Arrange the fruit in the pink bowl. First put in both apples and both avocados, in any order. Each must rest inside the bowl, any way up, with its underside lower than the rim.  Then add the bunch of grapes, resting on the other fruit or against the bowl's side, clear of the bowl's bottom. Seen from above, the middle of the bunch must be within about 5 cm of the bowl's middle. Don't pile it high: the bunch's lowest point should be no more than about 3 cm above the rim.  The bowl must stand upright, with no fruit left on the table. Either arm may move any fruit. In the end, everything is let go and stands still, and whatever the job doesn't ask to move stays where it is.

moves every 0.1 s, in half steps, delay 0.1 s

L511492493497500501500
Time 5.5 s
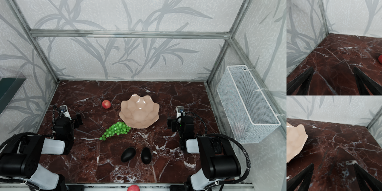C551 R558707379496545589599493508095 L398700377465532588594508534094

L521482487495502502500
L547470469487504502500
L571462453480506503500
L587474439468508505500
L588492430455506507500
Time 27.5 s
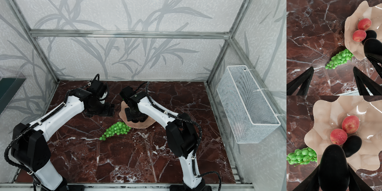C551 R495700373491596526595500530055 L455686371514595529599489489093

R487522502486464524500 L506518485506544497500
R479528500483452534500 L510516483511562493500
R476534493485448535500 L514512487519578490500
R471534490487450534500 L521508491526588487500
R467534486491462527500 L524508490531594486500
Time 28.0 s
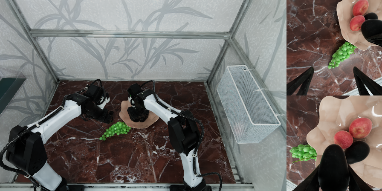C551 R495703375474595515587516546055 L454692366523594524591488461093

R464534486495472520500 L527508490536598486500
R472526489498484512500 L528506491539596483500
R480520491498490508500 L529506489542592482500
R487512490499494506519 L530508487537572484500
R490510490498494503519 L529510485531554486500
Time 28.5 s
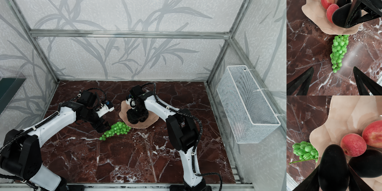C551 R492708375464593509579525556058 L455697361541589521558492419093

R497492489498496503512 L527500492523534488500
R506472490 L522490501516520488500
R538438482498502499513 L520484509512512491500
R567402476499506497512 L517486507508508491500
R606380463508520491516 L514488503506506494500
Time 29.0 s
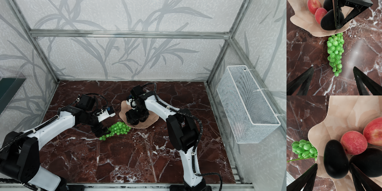C551 R494707373466594507580525555081 L456699359547586521544498410093

R631370452515530486510 L512488502504506493500
R650398433517540478506 L511490501503504495500
R658430424515546474500 L508492502
R659462427512546475500 L506494501
R658474433513544477500 L502496501
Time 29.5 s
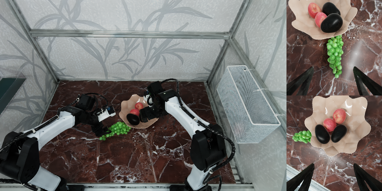C551 R519687365476595522590513541093 L458698360550584521542498409093

R624492448512532484500
R589504461509520489500
R545510477504510493500
R519506490504504498500
R505498498505500498500
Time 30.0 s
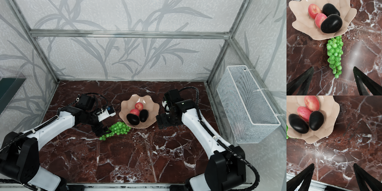C551 R539687356489595528597504525093 L458698360550584521541498409093

R505494498507500499500
R505496498
R505496496
R504494498
R503492499
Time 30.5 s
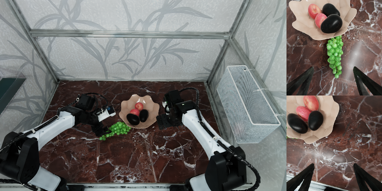C551 R539687356489595529597503525093 L458698360550584521541498409093

R502496501
hold
hold
hold
hold
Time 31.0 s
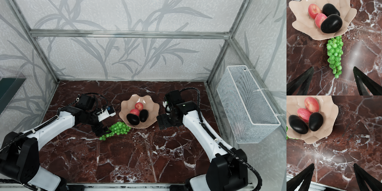C551 R540686356489594531597503525093 L458698360550584522541499409093

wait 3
L510518503
L519534506
L539568513
L551606515
L544618511
L533608512
L523576516
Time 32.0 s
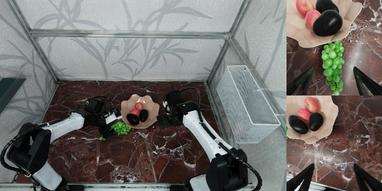C551 R540686356489594531597503525093 L466709362551584520539498408093

L519560515
L509548508502498501495
L501542498499498502495
L497536494498498503490
L494534490495498504490
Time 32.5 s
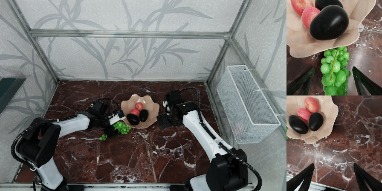C551 R540686356489594531597503525093 L469715365552582523540500408087

L494534487493498505490
L492534486493498505490
L494532487493498505490
L493528489494498506490
L491524492496498507490
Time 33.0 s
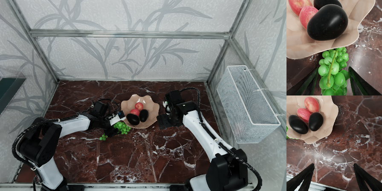C551 R540686356489594531597503525093 L470716364554581522540498408069

L487520495498498508490
L485516498498498508490
L486514497498498508490
L489510496498498508490
L488506498498498508490
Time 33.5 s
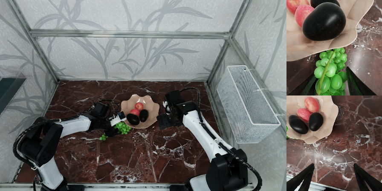C551 R540686356489594531597503525093 L471716364554581522540498408059

L474496485498498508490
L459484475498498508495
L452442466495494509495
L447398463493488508495
L463360472491472508490
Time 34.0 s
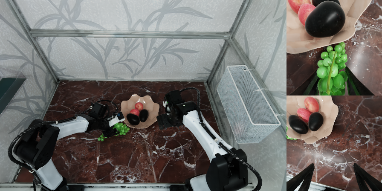C551 R540686356489594531597503525093 L467714361550583522542499409054

L492324493495460504490
L529328526500448500490
L553354537499444497490
L578408553498430496490
L594448574495416497495
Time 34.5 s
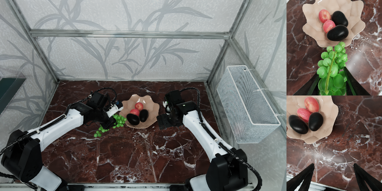C551 R540686356489594531597503525093 L468691364536588532563502422047

L612472594501404494495
L617470606510398490495
L610468606518404485505
L602470604522410482500
L570476579519430483500
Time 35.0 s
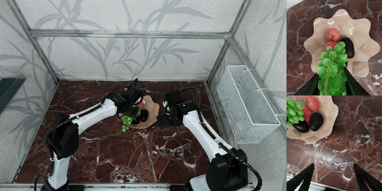C551 R540686356489594531597503525093 L493695382513589544593505463047

L546478556515448486500
L517468526511468488500
L509458512509482489500
L508458502506490490500
L511458501505496491500
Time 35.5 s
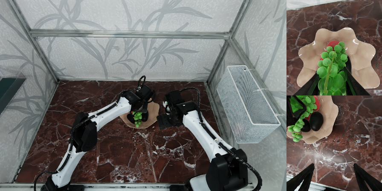C551 R540686356489594531597503525093 L500699391502585552599505488047

L513458501505498491500
L515458502506500490500
L513462501506500490500
L511468501505500491500
L508470502504500493500
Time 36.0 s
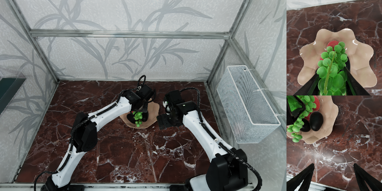C551 R540686356489594531597503525093 L500698390502585552599504490047

L507470504504500493500
L504478500
L501488498
L499490497
L501490498
L501490498
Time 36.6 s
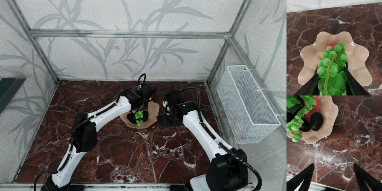C551 R540686356489594531597503525093 L501695391504584554599502490047

L499494497
hold
hold
L498506499
L498508499
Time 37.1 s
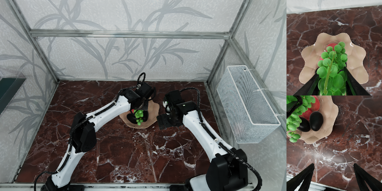C551 R540686356489594531597503525093 L502693391505584554599501490047

L498508499
L498508499
L498508499
L498508499
L500506500
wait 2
L503504502499516502500
L506506506496530502500
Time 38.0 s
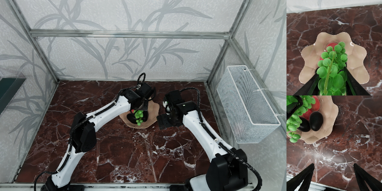C551 R540686356489594531597503525093 L502694391505584554599501489047

L509506508497546501500
L514494512501554498500
L511486520506554494500
L514478524507552492500
L515480522509546492500
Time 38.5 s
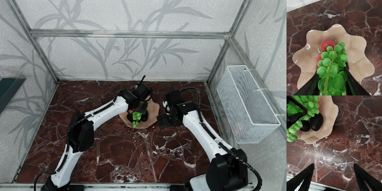C551 R540686356489594531597503525093 L502698389516587546593502464047

L517482519509542492500
L516492516508536493500
L519494520509532492500
L513496521508522493500
L509496521508514493500
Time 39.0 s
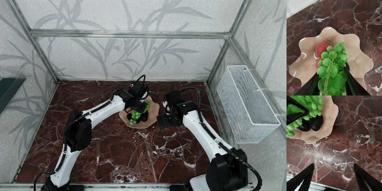C551 R540686356489594531597503525093 L504699391527586543583501445047

L505494519506508494538
L504496518506504494538
L498476512505502496525
L494458506
L483410490502502497509
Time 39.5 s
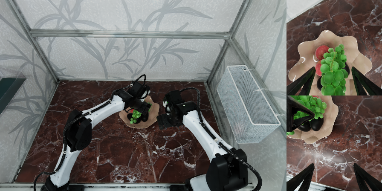C551 R540686356489594531597503525093 L505698392530585543581501442086

L472364477502502497507
L468354471
L466372467
L474434474
L481488485493502505500
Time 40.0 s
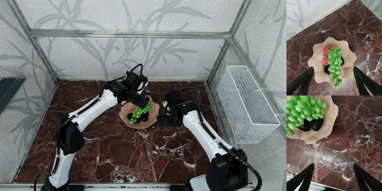C551 R540686356489594531597503525093 L502675388533582547581500442093

L490516494493502505500
L494516499495502504500
L498512503
L498514503
L498512503
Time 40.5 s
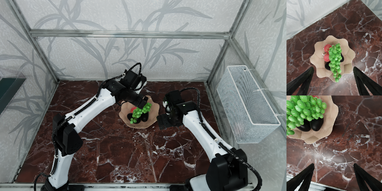C551 R540686356489594531597503525093 L500673386532583545581501441093

L500512504
L500510504
L500510504
L500510504
L501508503
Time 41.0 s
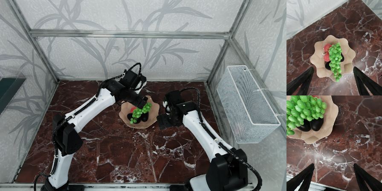C551 R540686356489594531597503525093 L500673386532583545581501441093

L501506503
hold
hold
hold
hold
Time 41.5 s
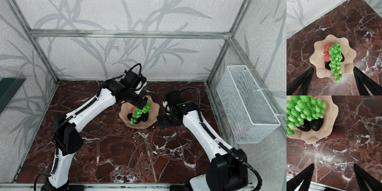C551 R540686356489594531597503525093 L500675386532584544581501441093

hold
hold
hold
hold
hold
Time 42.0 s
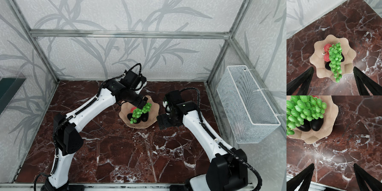C551 R540686356489594531597503525093 L500675386532584544581501441093

hold
hold
hold
hold
hold
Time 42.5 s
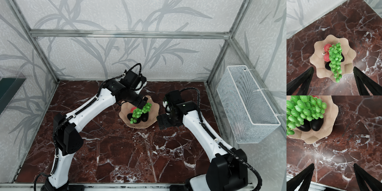C551 R540686356489594531597503525093 L500674386532584544581501441093

done
